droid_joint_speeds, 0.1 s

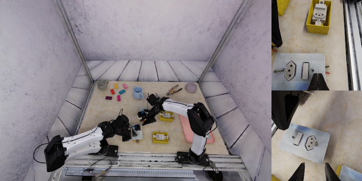R joints 45 108 73 -44 -44 -68, 194 42 95, -35 60 -72, 88 47 -5, 32. L joints -50 44 20 -25 22 22, 98 90 89, 11 -70 -71, -99 -16 0, 0. Camera -186 57 890, 65 6 -76, 9 -100 0

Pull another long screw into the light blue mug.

[0.00, 0.01, 0.01, -0.01, 0.01, -0.01, 0.65, 0.00, 0.00, 0.00, 0.00, 0.00, 0.00, 1.00]
